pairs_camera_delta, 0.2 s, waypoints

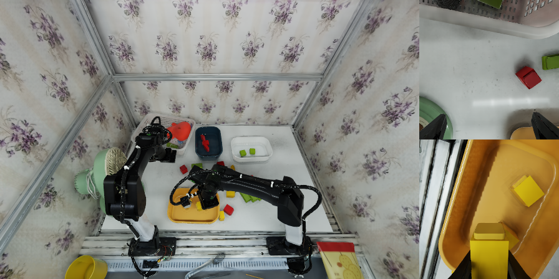R -27 293 774, -23 71 67, -34 -70 62, 31. L -236 105 886, 0 43 91, 100 4 -1, 89. Camera 889, 1 -64 -77

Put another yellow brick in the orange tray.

R: position x=-16 y=-3 z=-1 rotation rx=+1.5 ry=-0.1 rz=+1.4 grip=-31 | L: position x=+0 y=+0 z=+0 rotation rx=-0.1 ry=+0.0 rz=+0.1
